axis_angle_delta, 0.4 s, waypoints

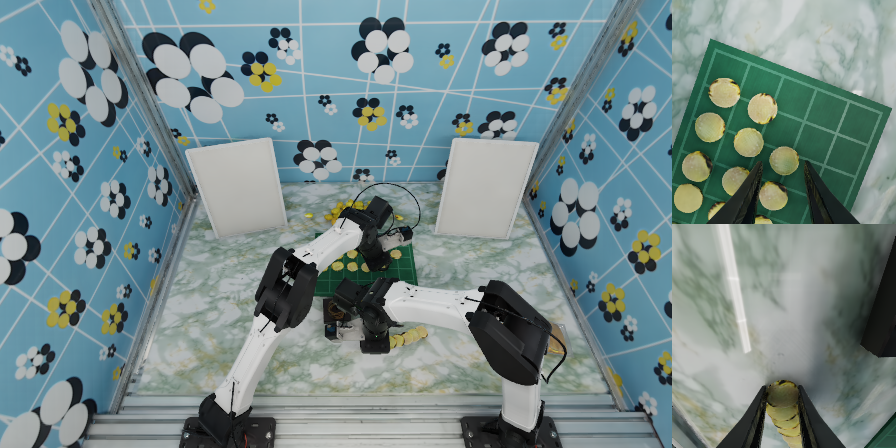R 198 -20 13, 1 0 -100, 100 -1 1, 31. L 427 -61 30, 13 -38 -92, -94 -33 1, 42. Camera -114 62 882, 62 1 -78, 0 -100 -1

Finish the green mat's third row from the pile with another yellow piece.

right position: 0.1 -2.4 5.5; rotation: 1.00 0.05 0.02 10.0; gripper: 2.1
left position: -2.6 2.5 6.5; rotation: -0.94 -0.21 -0.28 2.4; gripper: 5.2
